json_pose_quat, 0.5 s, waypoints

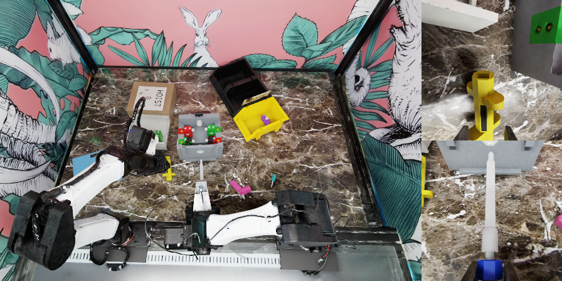R 108 38 72, 76 6 -65, 7 -100 0, 21. L 228 184 56, 24 -35 -90, 8 -92 38, 31. Camera -97 6 875, 47 1 -88, 2 -100 0
{"right": {"position": [0.108, 0.038, 0.072], "rotation": [0.016, -0.908, -0.033, -0.418], "gripper": 0.021}, "left": {"position": [0.228, 0.184, 0.056], "rotation": [0.188, 0.974, 0.065, 0.113], "gripper": 0.031}}

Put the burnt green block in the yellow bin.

{"right": {"position": [0.108, 0.038, 0.073], "rotation": [0.016, -0.908, -0.033, -0.417], "gripper": 0.000}, "left": {"position": [0.243, 0.174, 0.144], "rotation": [0.125, 0.963, -0.225, 0.076]}}
